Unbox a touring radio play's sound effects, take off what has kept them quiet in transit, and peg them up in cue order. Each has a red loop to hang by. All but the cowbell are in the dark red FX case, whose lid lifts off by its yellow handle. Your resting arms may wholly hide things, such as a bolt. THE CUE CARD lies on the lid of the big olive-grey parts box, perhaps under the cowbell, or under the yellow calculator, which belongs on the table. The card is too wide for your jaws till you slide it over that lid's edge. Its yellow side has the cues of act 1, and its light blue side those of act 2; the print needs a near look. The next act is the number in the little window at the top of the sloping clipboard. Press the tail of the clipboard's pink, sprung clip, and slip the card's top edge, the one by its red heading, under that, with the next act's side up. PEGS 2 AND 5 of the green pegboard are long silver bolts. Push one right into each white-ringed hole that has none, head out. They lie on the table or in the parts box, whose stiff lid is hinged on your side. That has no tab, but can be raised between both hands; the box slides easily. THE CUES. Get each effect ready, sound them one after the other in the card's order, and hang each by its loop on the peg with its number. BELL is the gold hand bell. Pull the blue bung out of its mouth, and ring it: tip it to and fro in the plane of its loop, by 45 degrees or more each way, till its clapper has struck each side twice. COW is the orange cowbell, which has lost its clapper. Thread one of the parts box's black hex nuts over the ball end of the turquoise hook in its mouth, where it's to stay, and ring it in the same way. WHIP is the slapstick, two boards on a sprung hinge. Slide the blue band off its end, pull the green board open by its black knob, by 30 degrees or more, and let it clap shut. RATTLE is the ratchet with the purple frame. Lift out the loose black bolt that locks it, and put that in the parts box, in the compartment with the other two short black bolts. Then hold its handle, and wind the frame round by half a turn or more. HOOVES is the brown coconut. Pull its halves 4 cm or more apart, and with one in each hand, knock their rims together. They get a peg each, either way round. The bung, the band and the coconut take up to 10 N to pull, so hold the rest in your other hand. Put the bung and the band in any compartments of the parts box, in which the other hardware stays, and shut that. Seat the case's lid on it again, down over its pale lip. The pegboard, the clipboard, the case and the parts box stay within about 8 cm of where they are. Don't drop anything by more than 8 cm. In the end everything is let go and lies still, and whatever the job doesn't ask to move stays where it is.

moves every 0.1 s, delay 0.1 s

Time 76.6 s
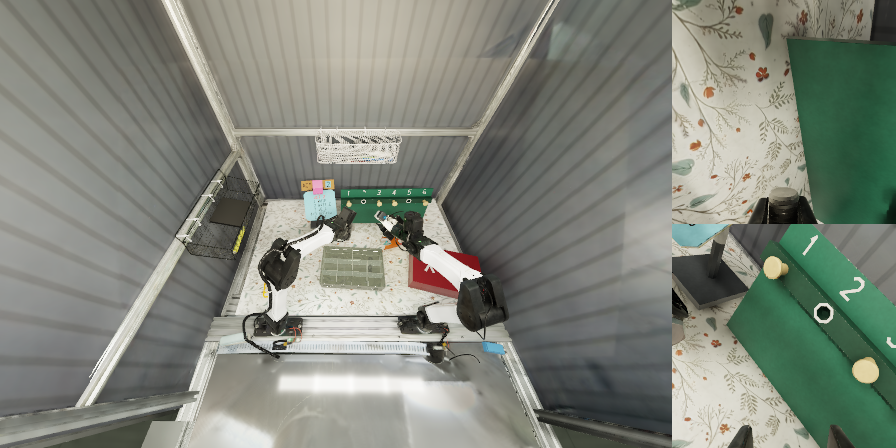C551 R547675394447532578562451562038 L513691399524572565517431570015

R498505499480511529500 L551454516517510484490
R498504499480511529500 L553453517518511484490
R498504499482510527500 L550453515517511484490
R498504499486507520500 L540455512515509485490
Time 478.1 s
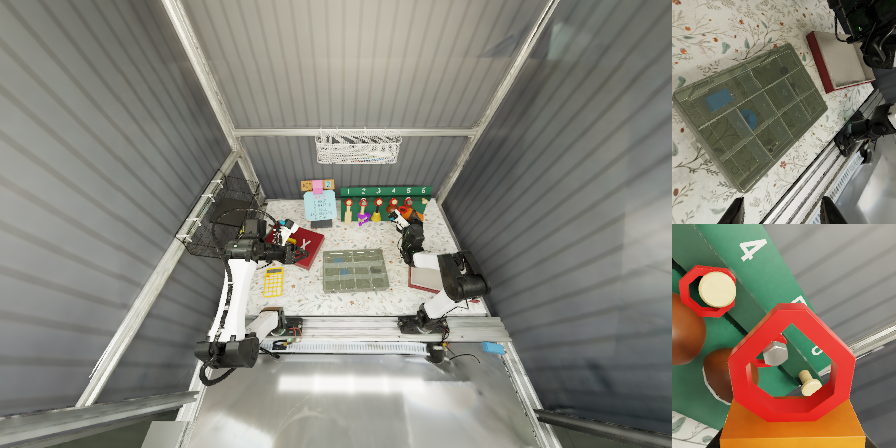C551 R590676407520498598543410489055 L469652338578557527561440448040

R500503500508500535490
R500503500514500558490
R500503500517500570490
R500503500519500576490
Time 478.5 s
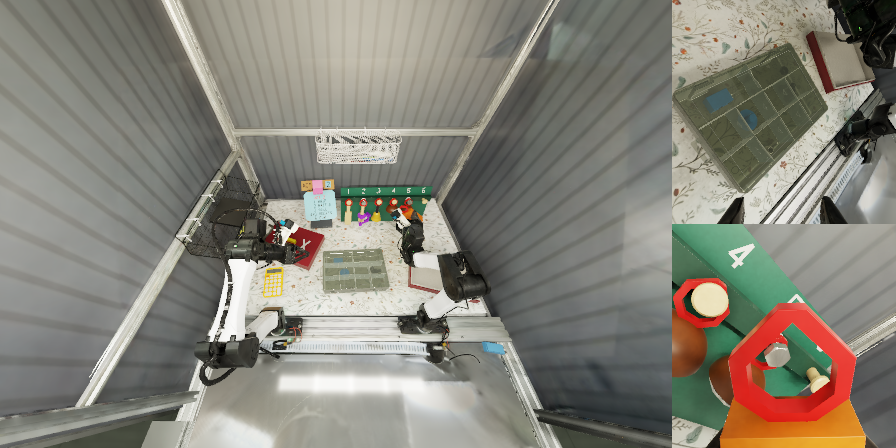C551 R589677407521497598570431482055 L469652338578557527561441448040

R500503500519500579490
R499503500520500581490
R500503500520500582490
R500503500520500582490
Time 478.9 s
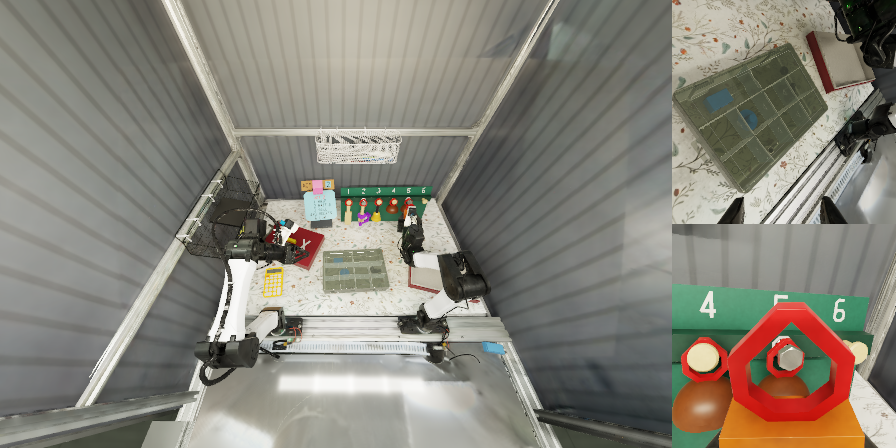C551 R586677408525496597596490475055 L469652338578557527561441448040

R500503500520500582490
R500503500520500582490
R499503500520500582490
R499503500514500560490
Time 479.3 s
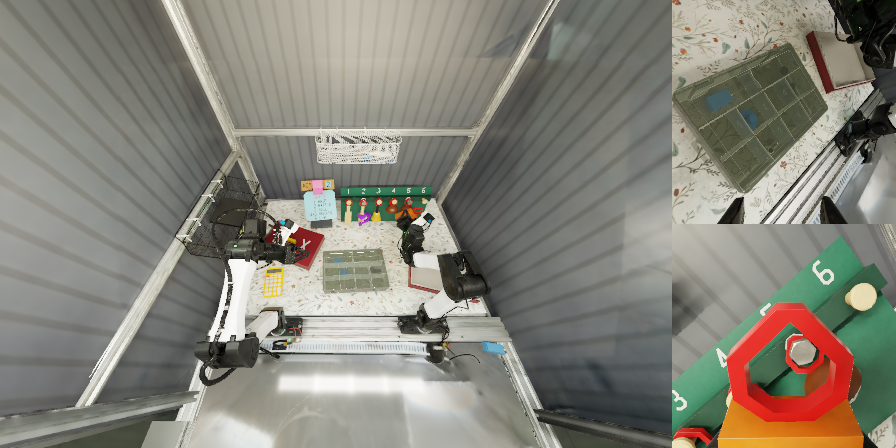C551 R584676409529499596567572481055 L469652338578557527561441448040

R499503500509500538490
R500503500498500498490
R500503500490500466490
R499503500485501443490
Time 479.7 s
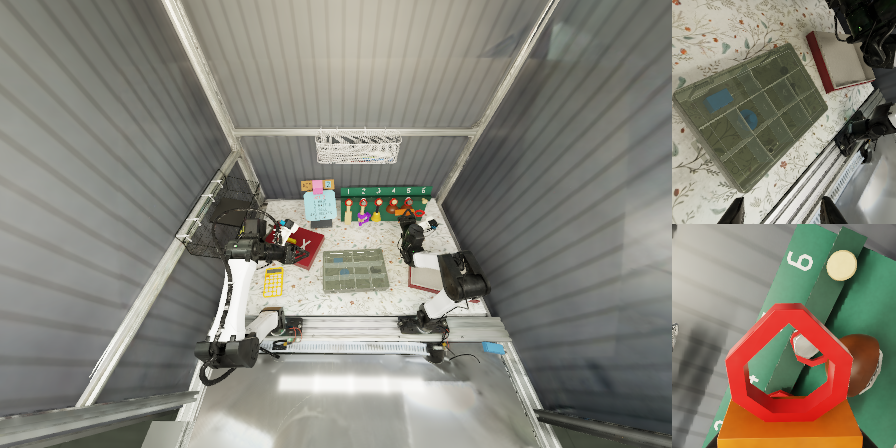C551 R583675409529500596550585485055 L469652338578557527561441448040

R499503500481501431490
R500503500480501425490
R499503500479500422490
R499503500484500442490
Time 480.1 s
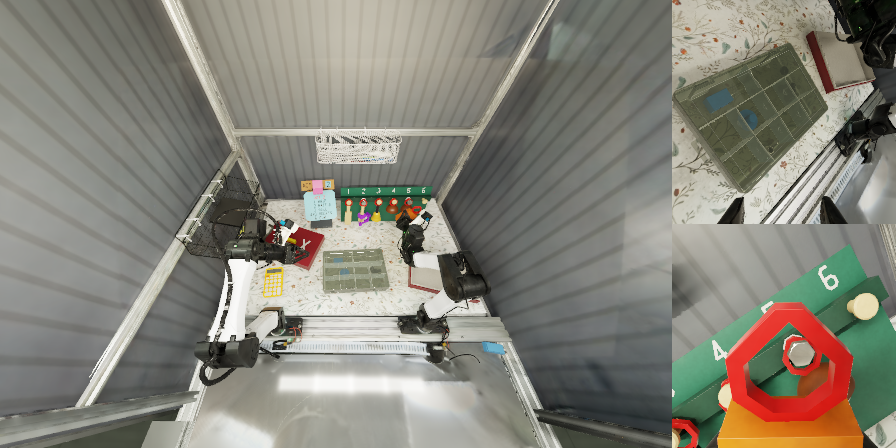C551 R585677408527497596593528475055 L469652338578557527561441448040

R499503500490500464490
R499503500494500481490
R499503500497500491490
R499503500498500495490
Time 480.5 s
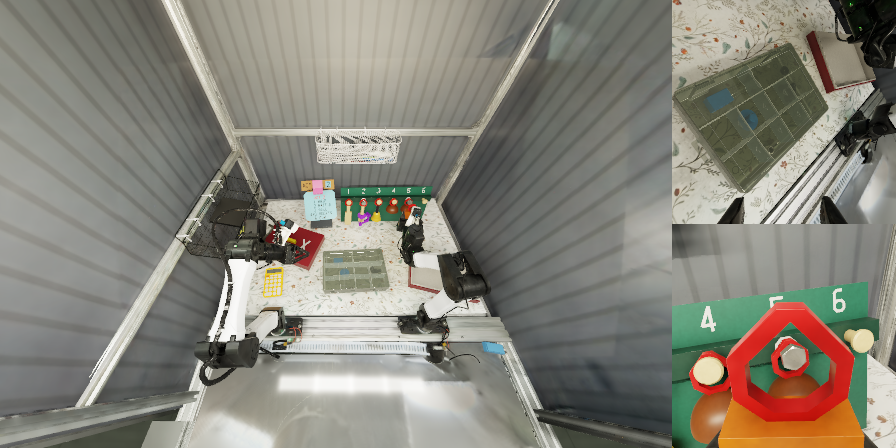C551 R586677408525496597597499475055 L469652338578557527562441448040

R500503500
R499503500
R499503500
R500503500
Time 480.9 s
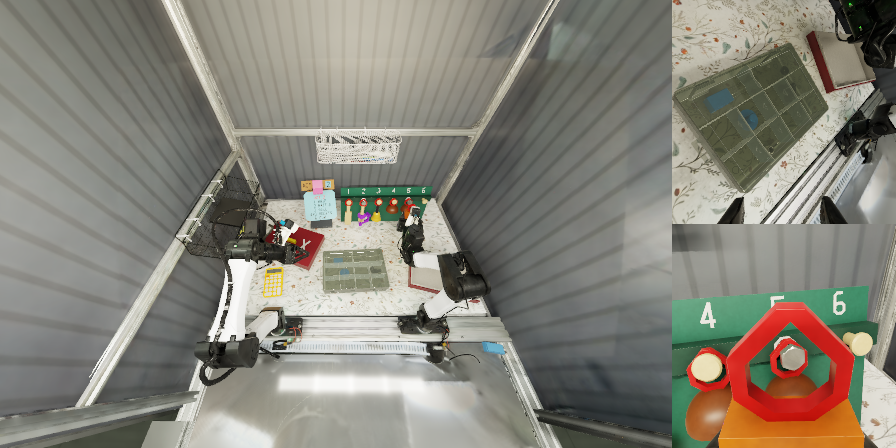C551 R586677408525496597597495475055 L469652338578557527562441448040

R500503500
R500503500
R500503500
R500503500
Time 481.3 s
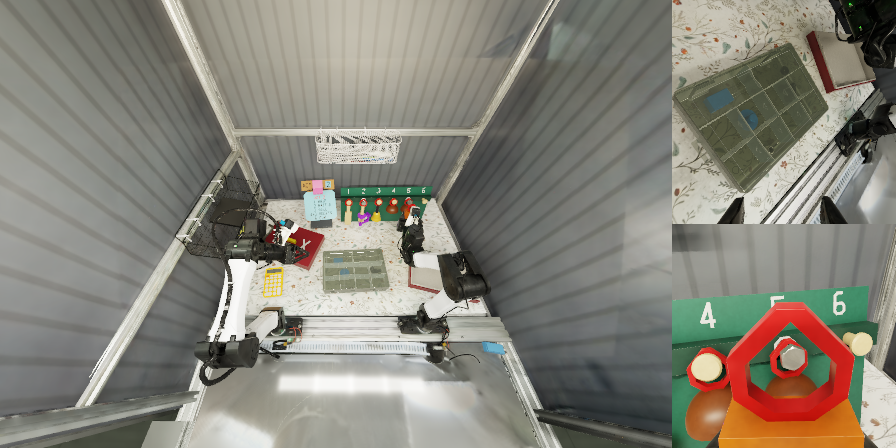C551 R586677408525496597597495475055 L469652338578557527562441448040

R500502500 L500501500
R500502500 L499505501
L499506501
L499504501
hold
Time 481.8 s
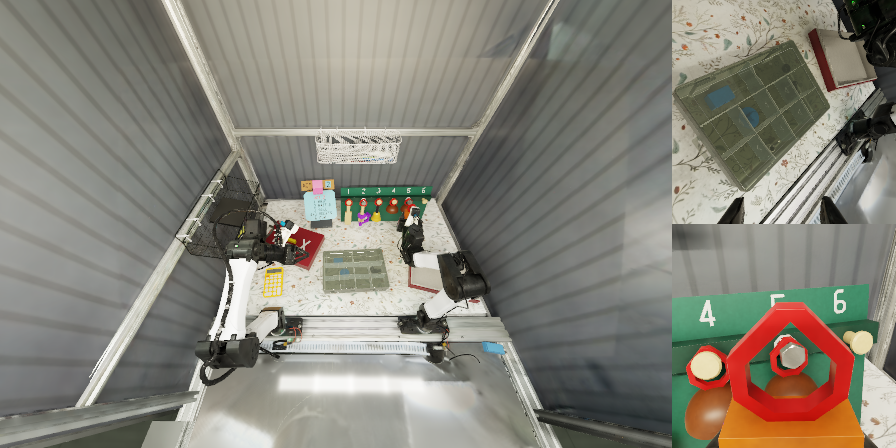C551 R586678408525497597597494475055 L468654338577558526562440449040

hold
hold
hold
hold
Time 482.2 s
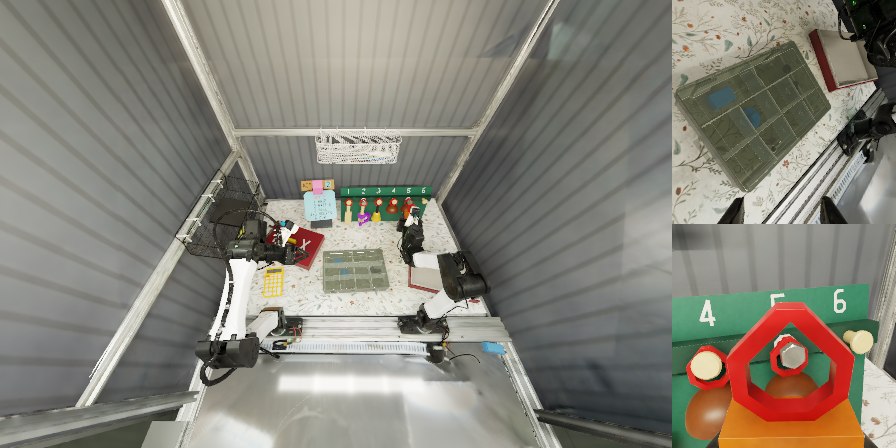C551 R586678408525497597597495475055 L468654338577557527562441448040

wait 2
R512503505494497501490
R524505510488494501490
R535507515483492501490
R535502517481489502490
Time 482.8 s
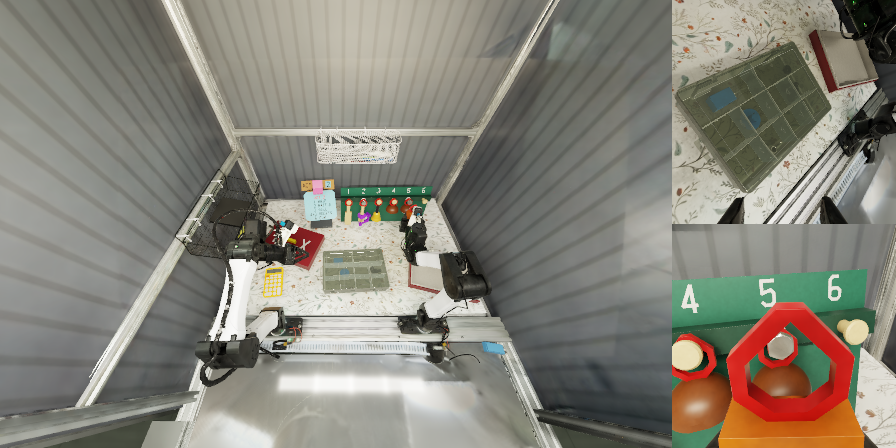C551 R595682410525506597597493476055 L468654338577557527562441448040

R520499513485488503490
R517504512482486503490
R518508511480484502490
R515506510482486502490
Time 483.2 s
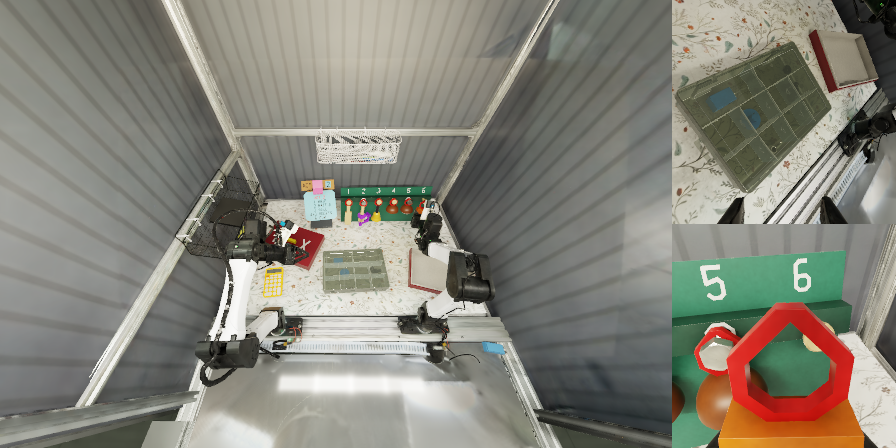C551 R604682414518519596598494483055 L468654338577557527562441448040

R517509510483487501490
R510518508482488501490
R506519506484489501490
R504515506488491501490
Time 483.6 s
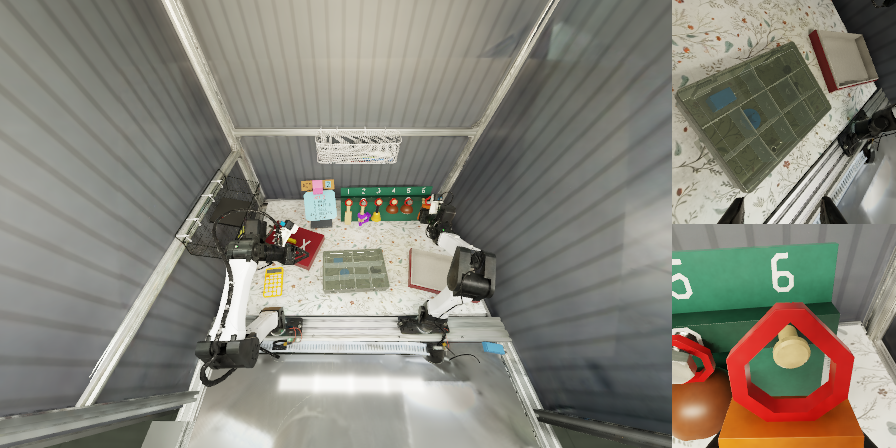C551 R611683418510532594599494492055 L468654338577557527562441448040

R501511506491493501490
R500508508494494500490
R500506508496495500490
R500504507497496499490
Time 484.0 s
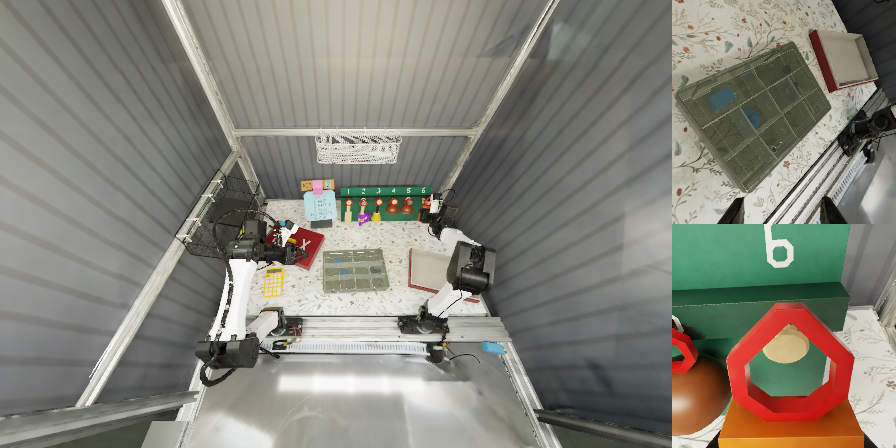C551 R612687420505540592600495497055 L468654338577557527562441448040

R500502507498497499490
R499501508
R499500508
R499499507
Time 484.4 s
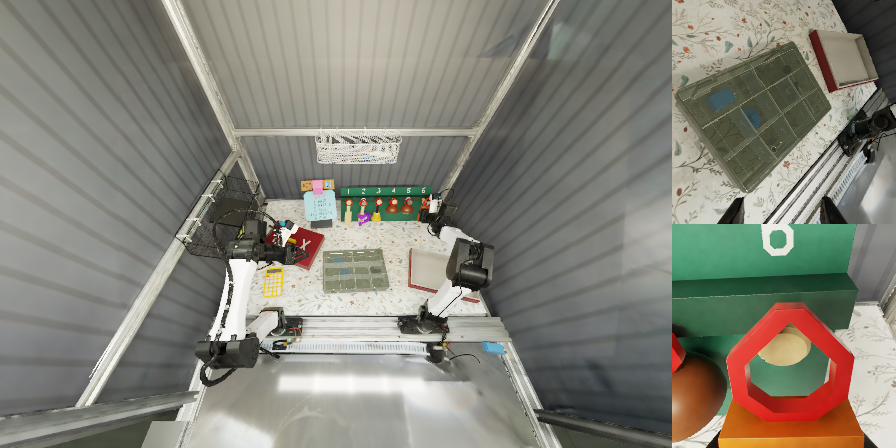C551 R613690421504542591600496498055 L468654338577557527562441448040

R499496505
R498493504
R498492504
R498492503
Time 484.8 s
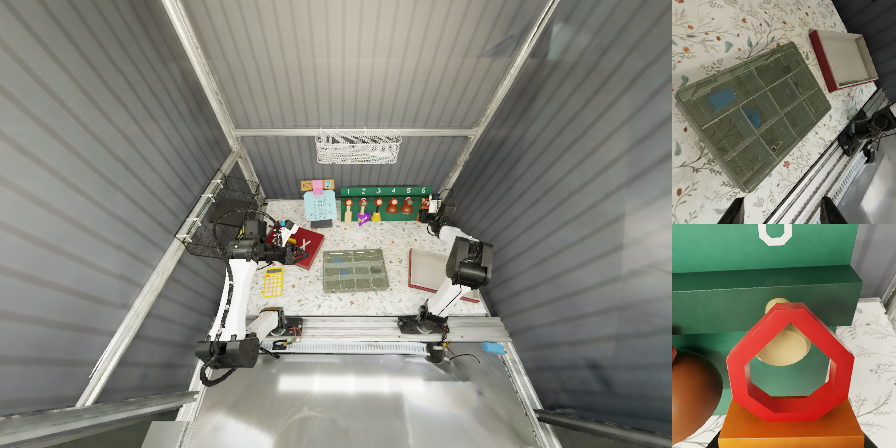C551 R613691422504543590600496498055 L468654338577557527562441448040

R499494502
R498499500
R498502499
R499502499
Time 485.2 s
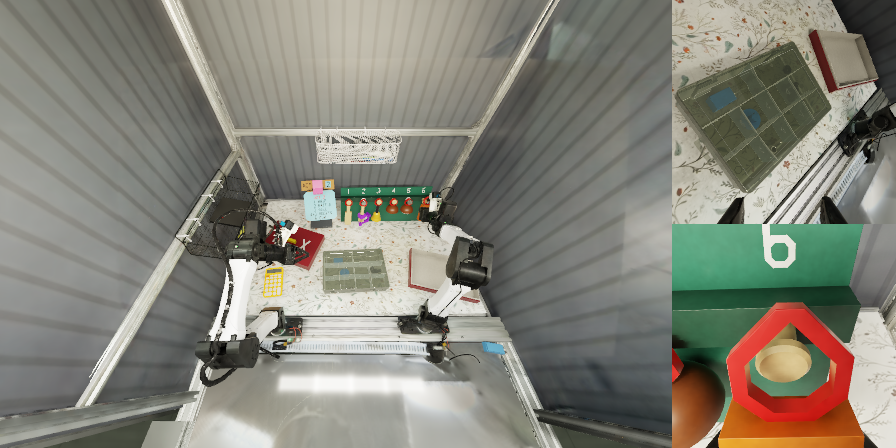C551 R613689423503541591600494499055 L468654338577557527562441448040

hold
hold
hold
hold
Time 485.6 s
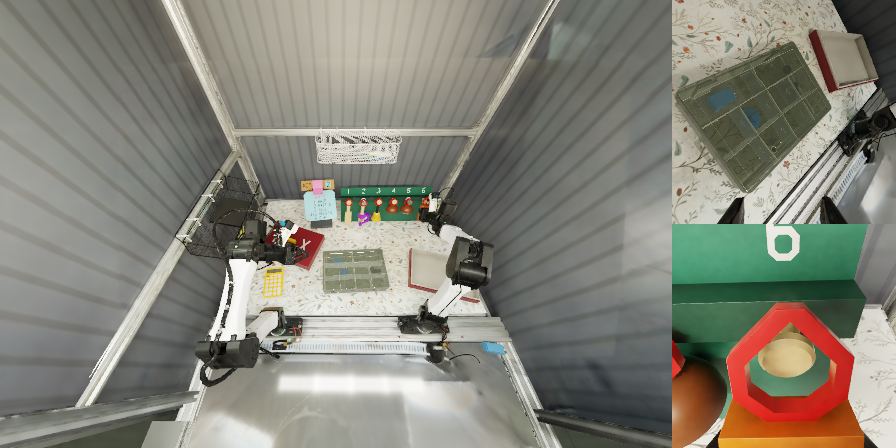C551 R613689423502542591600495500055 L468654338578557527562441448040

hold
R499502501502500501490
R499505502
R499506502
R500507502
R500506503502500501490
R500505503
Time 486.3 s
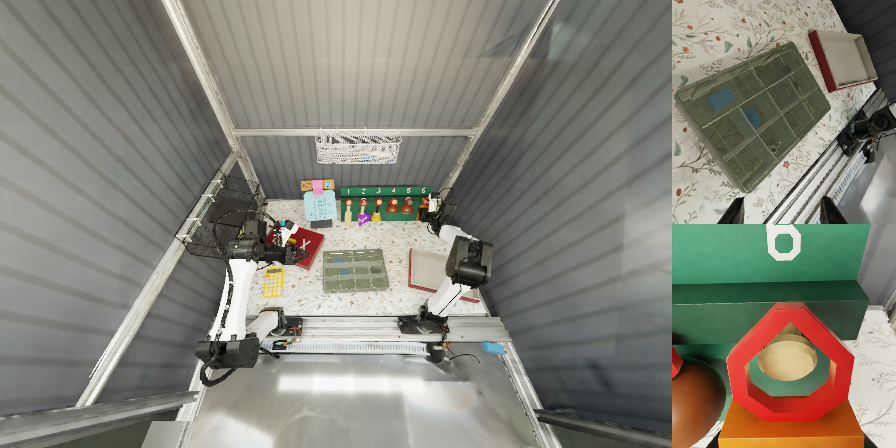C551 R613690424502542591600495500055 L468654338578557527562441448040

R499505504
R499505504
R500505503502500501490
R500506503
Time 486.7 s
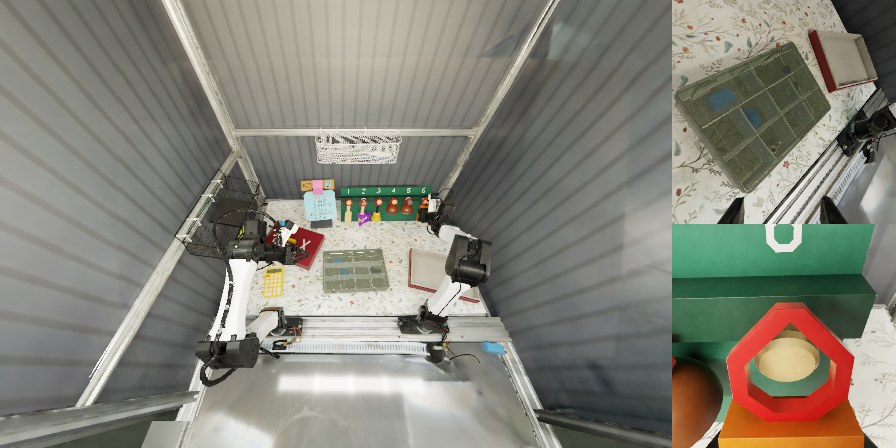C551 R613692424501542591600495501055 L468654338578557527562441448040

R500506502
R500507501
R500507500
R500507499
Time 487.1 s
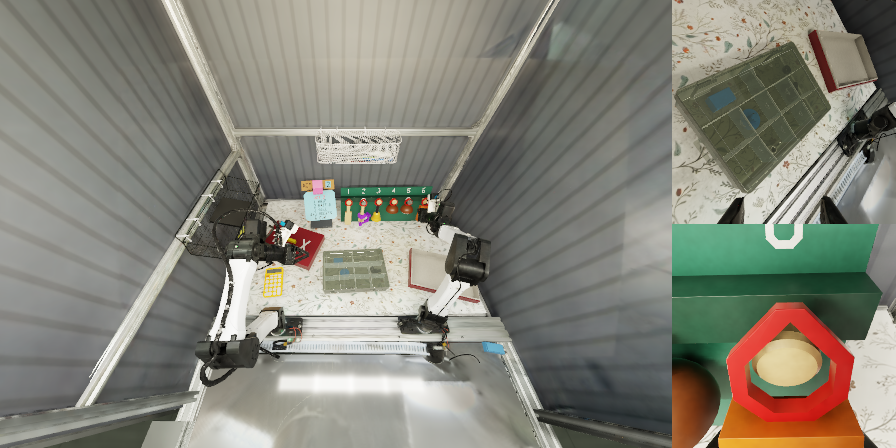C551 R613693425501541591600495501055 L468654338578557527562441448040

R500507499
R499508500
R499508502500499501490
R499507504
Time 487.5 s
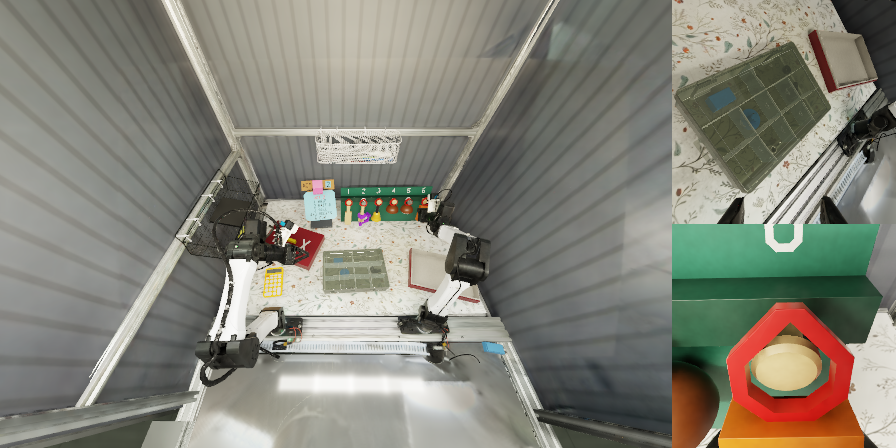C551 R613693426501540592600495501055 L468654338578557527562441448040

R500505507503499502490
R500504509505499502490
R500503507504499501490
R499503507506499501490
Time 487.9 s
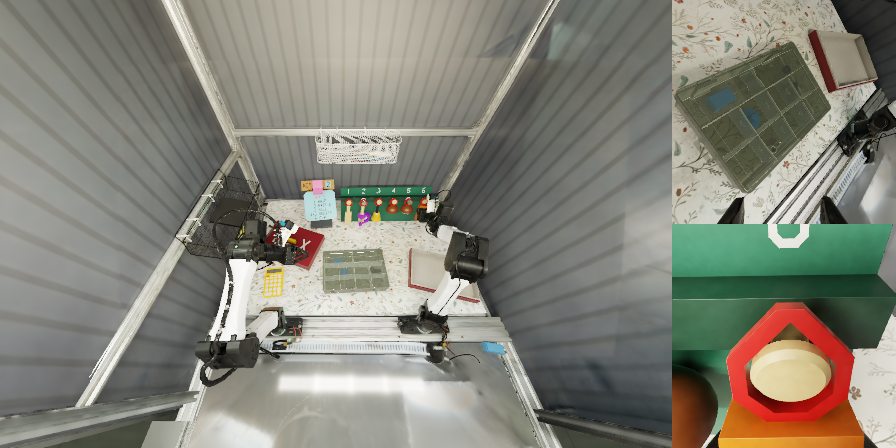C551 R612694428499539592600495503055 L468654338578557527562441448040

R499502508508500501490
R500501509510500501490
R500502508514500501490
R500504506517500501490
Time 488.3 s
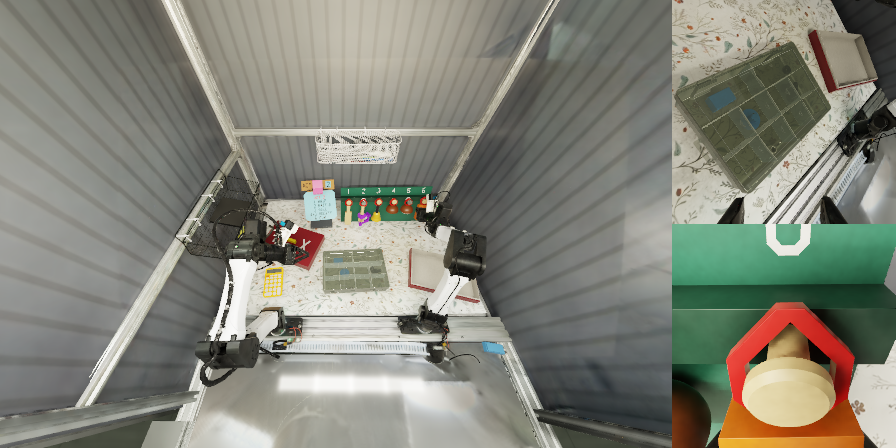C551 R612695431498533594600495503055 L468654338578557527562441448040

R499504502514500502490
R499501500510501502490
R499497498506501501490
R499498497504501501490
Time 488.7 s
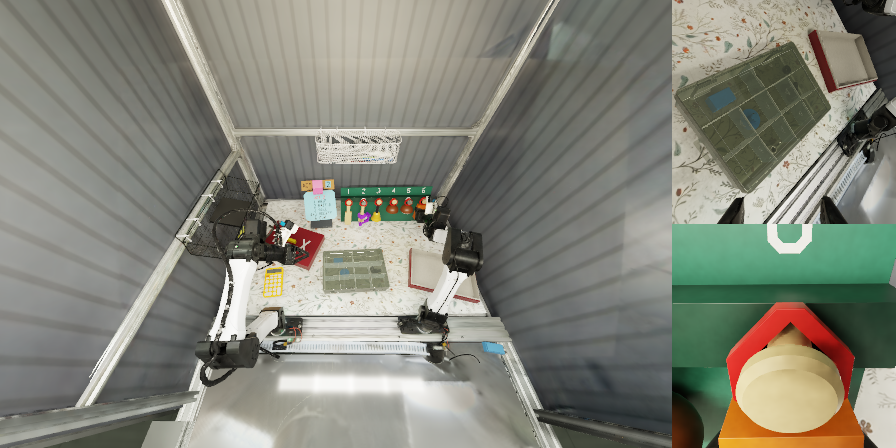C551 R612695433498522598600495503055 L468654338578557527562441448040

R500501496
R500503496
R500504496
R500501498
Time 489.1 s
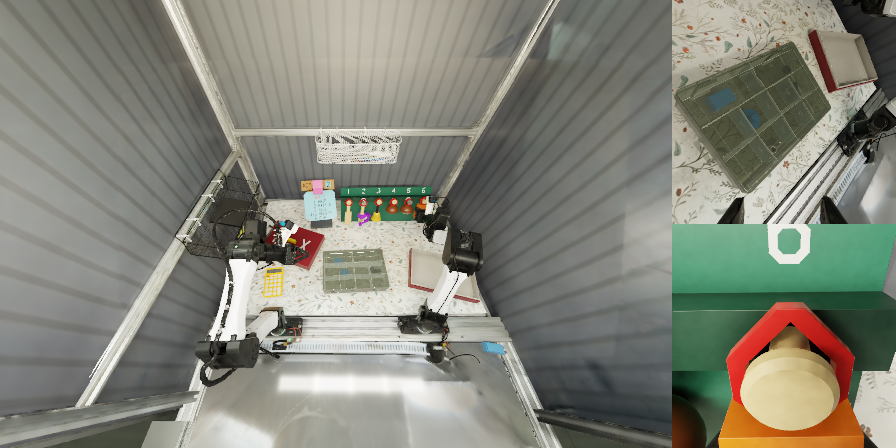C551 R612695433498520598600496503055 L468654338578557527562441448040

hold
hold
hold
hold
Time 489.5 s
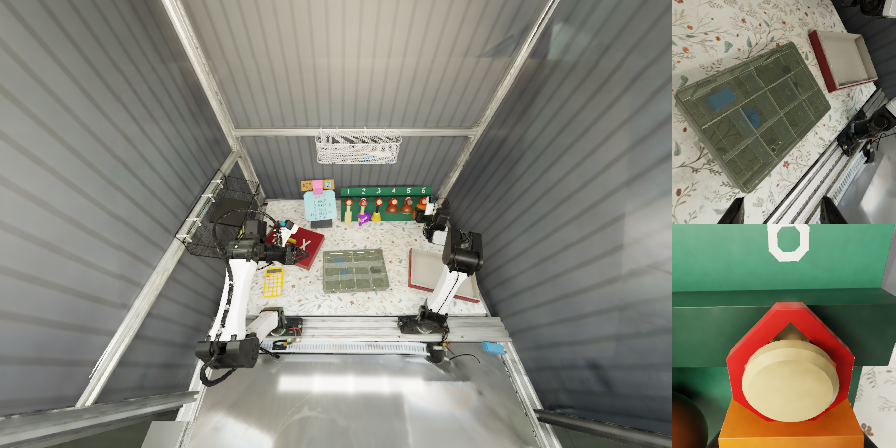C551 R612695433498520598600496503055 L468654338578557527562441448040

hold
R500501499499500500514
R500501499500500500513
R500501500500500500512
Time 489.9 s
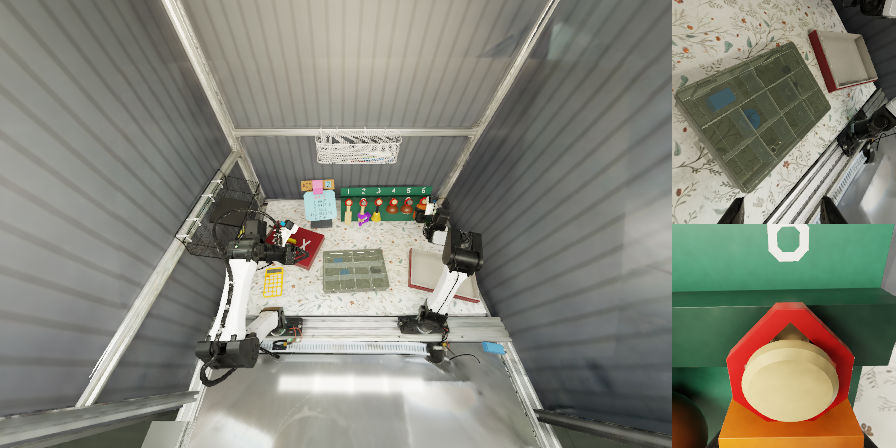C551 R612695433498519598600496503067 L468654338578557527562441448040

R500502499
R500504499
R500505499
R500505499
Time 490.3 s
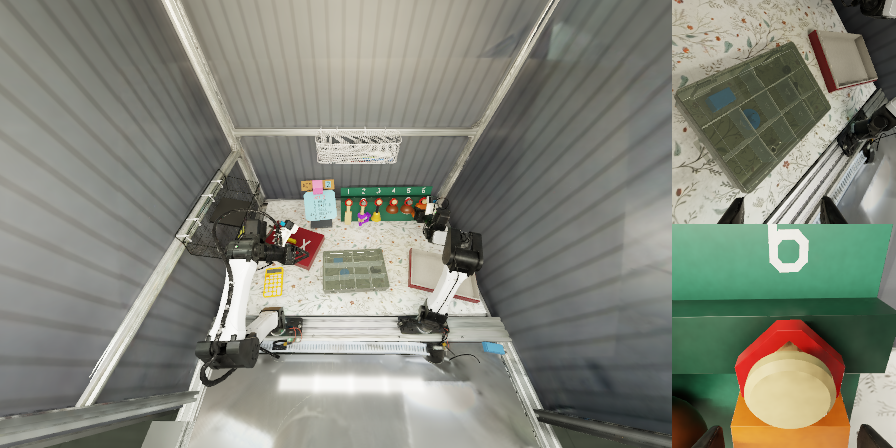C551 R612694433498518598600496502067 L468654338578557527562441448040

R500505499
R500502485
R500498471
R500491459
R502475458503499499500
R488473468504496498500
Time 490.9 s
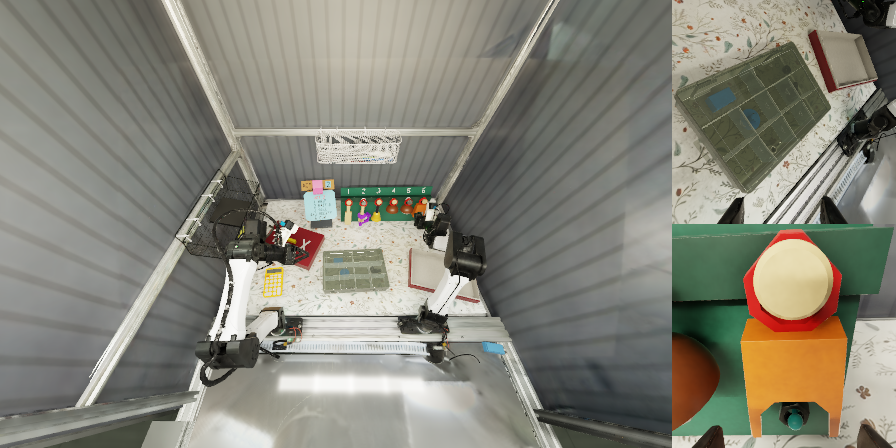C551 R612698423499524597600498502067 L468654338578557527562441448040

R472480476503493498500
R470489486501493498500
R462494491499491497500
R458493495499491497500
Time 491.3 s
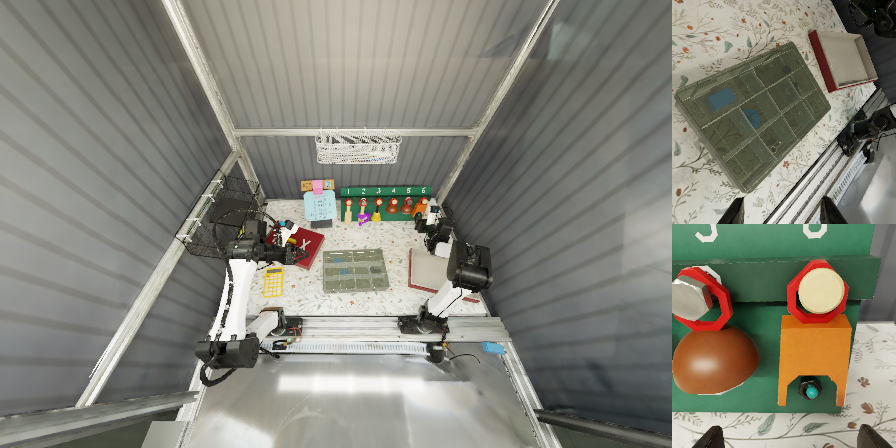C551 R606693415496521598600497505067 L468654338578557527562441448040

R454494494498491497500
R467495495499493497500
R469496494498494497500
R467496494498495497500
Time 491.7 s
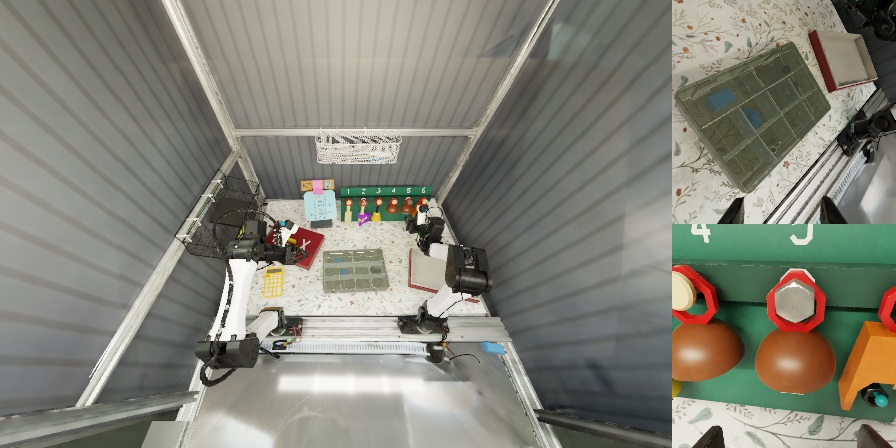C551 R592692414486522596599496515067 L468654338578557527562441448040

R459495492498493497500
R467494494499494498500
R470494494498495498477
R468494494498495497477
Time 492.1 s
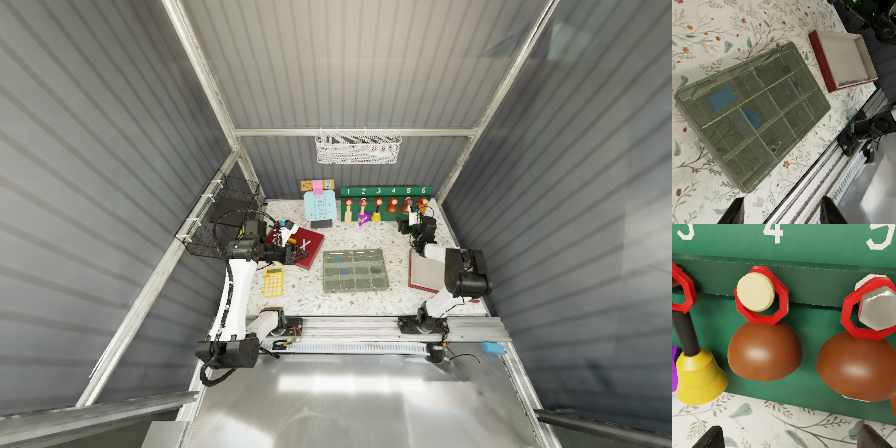C551 R581691412479524595597495522062 L468654338578557527562441448040

R459493493497494497488
R468492495499495498500
R471490496499496498500
R470487498500496498500
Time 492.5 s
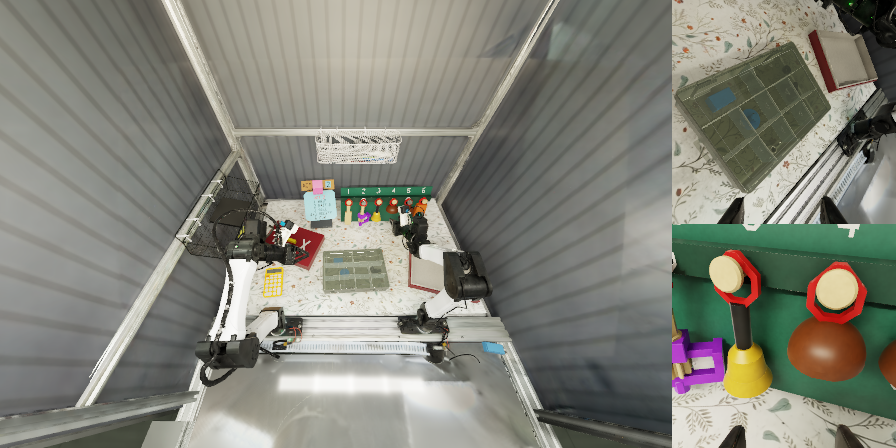C551 R569691409473527592595494529045 L468654338578557527562441448040

R461483497500495497500
R468481500501495498500
R470478501502496498500
R469478501501496499500
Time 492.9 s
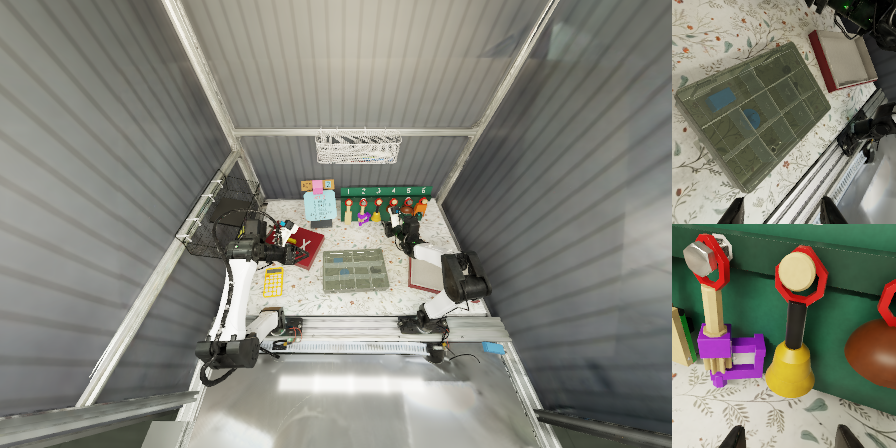C551 R558691407468531590593493536045 L468654338578557527562441448040

R461478499501495499500
R468479499501495499500
R470481499501496499500
R468482500500496499500
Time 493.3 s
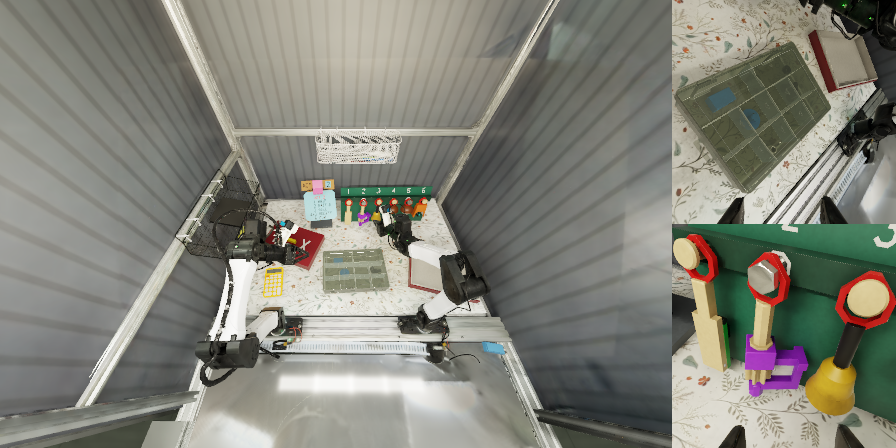C551 R547688406463532587590492542045 L468654338578557527562441448040

R460479499500495499500
R467482500500496500500
R469487500499496499500
R468493500497497499500
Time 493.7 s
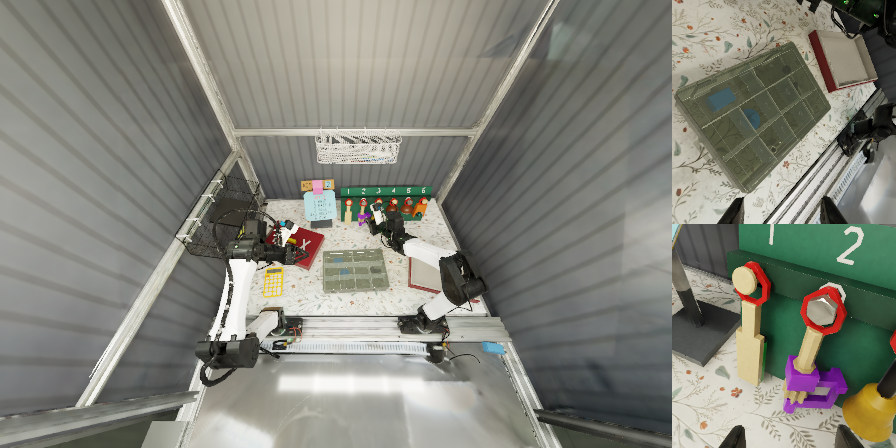C551 R536683404457531585588491547045 L468654338578557527562441448040

R459492499497495498500
R466492499498496499500
R468492500498496499500
R467492500498496499500
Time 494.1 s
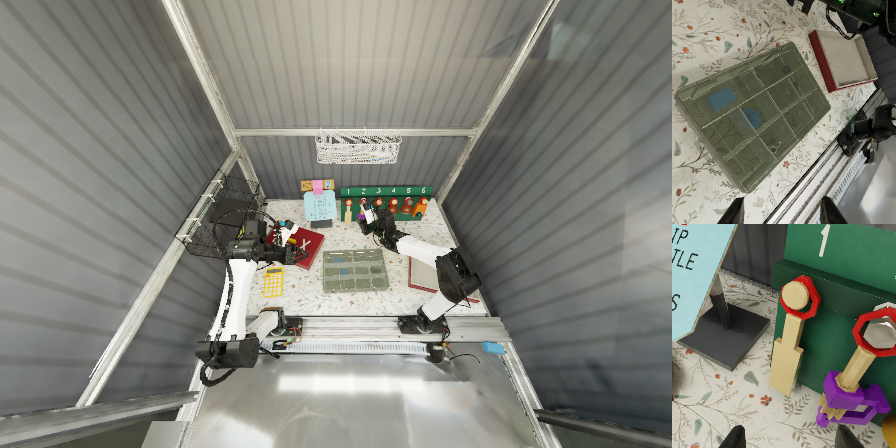C551 R525681403453533582584490553045 L468654338578557527562441448040

R458490499498495498500
R466492498498495499500
R467493498498496499500
R467494499497496498500
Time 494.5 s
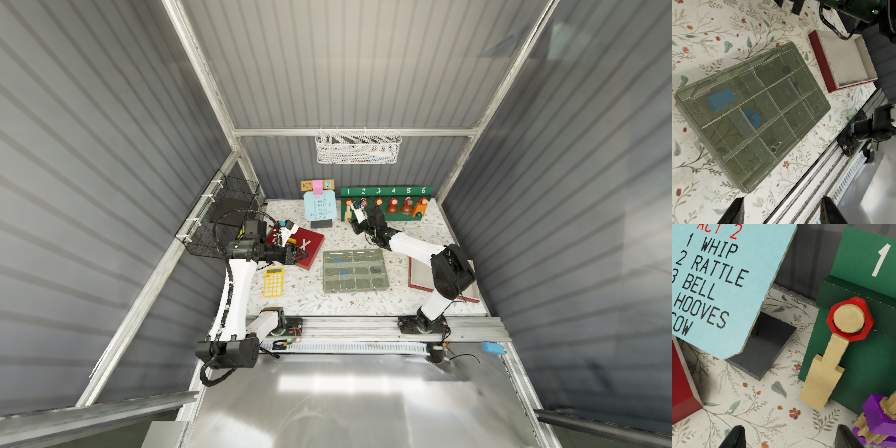C551 R514679401448535578581490558045 L468654338578557527562441448040

R458492499497495498500
R465493497498495499500
R467494497498495499500
R466496497497495498500
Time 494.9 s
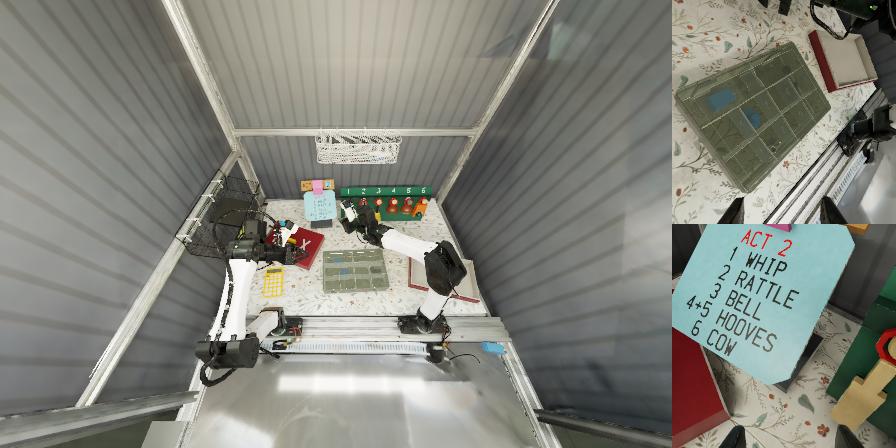C551 R503678400444537574577490563045 L468654338578557527562441448040

R457494497497493498500
R465495496498494498500
R466498495498494498500
R464500495497494498500
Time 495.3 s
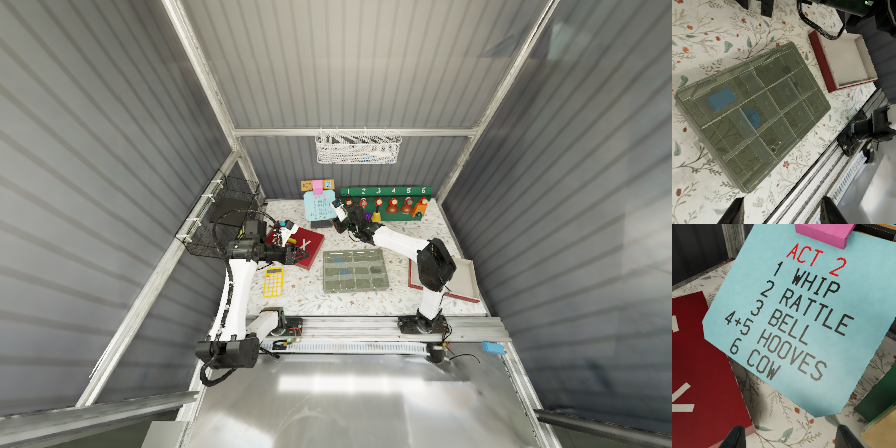C551 R491677398440539570573491568045 L468654338578557527562441448040

R455499495497492498500
R465499494497494498500
R466502493497493498500
R464504493497493498500
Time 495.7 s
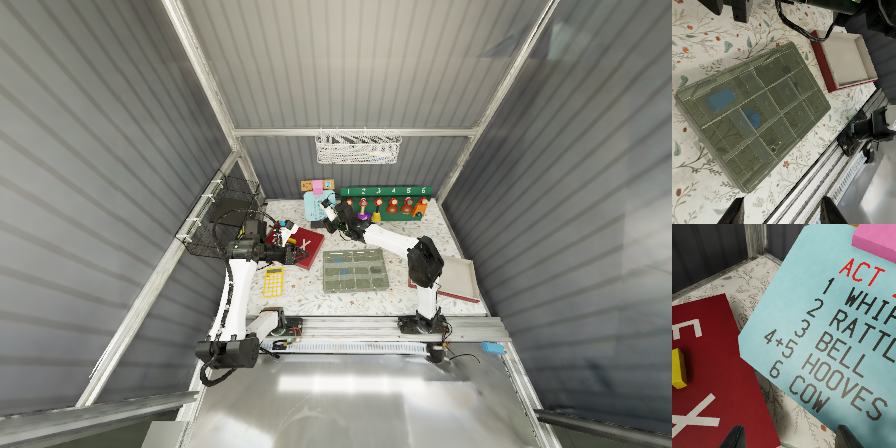C551 R480677397437541565569491572045 L468654338578557527562441448040

R455505493497491498500
R464506492497492498500
R465509490497491498500
R464512490497490498500
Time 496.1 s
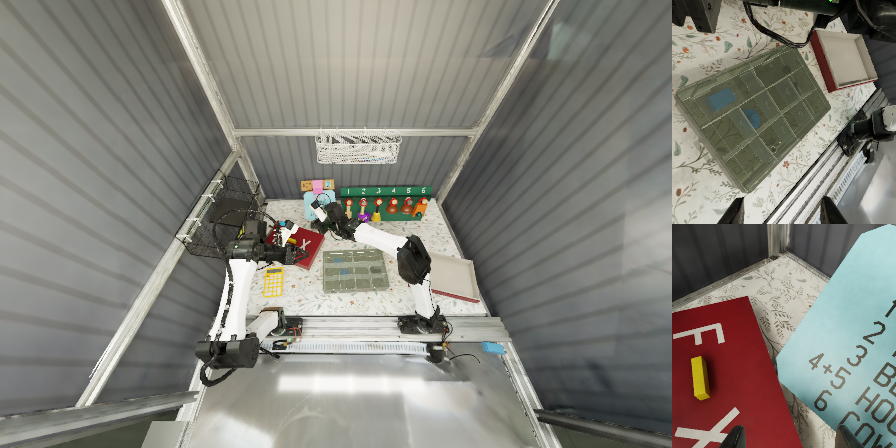C551 R469679396433544560563492577045 L468654338578557527562441448040

R456512491497489498500
R466511490497490498500
R467516488497490497500
R468519488497489497500
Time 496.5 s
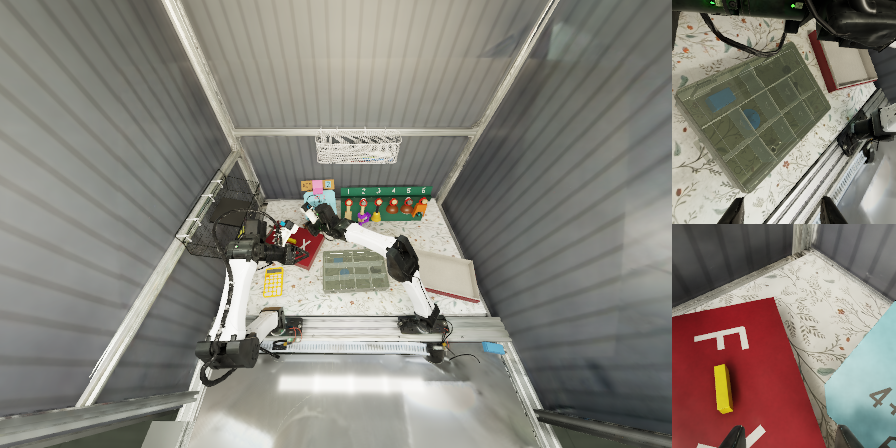C551 R458683394429547553557493582045 L468654338578557527562441448040

R461521489498488497500
R470519489498490497500
R472524486497489497500
R475523487497489497500
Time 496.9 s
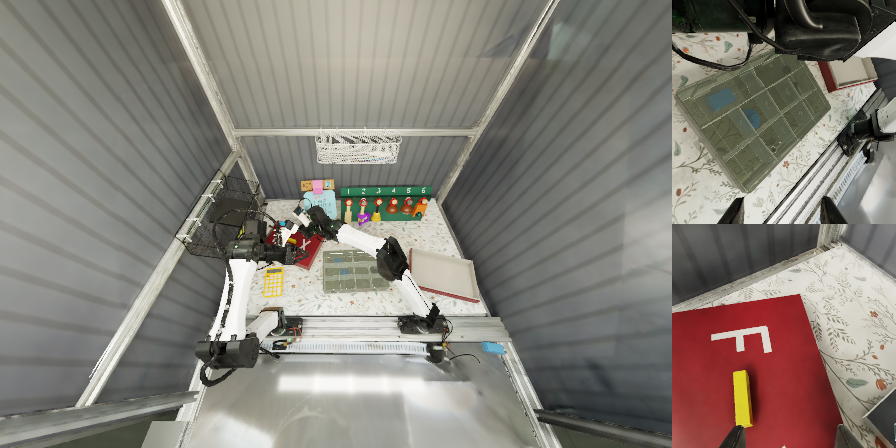C551 R449690392426549546550494586045 L468654338578557527562441448040

R473521490498489498500
R475521489498490498500
R482517488498492498500
R485514488498492498500
